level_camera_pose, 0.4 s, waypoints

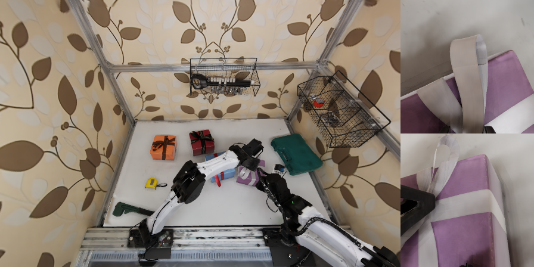R 293 798 357, -6 61 79, 88 41 -25, 0. L 258 794 439, 46 83 30, 75 -19 -64, 25. Camera 885, -2 77 63, 100 2 0
R573699339494561579588541475000 L565699360546583530575481436025

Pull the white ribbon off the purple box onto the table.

R574702338495565576588539473000 L563701358544586526575481436010
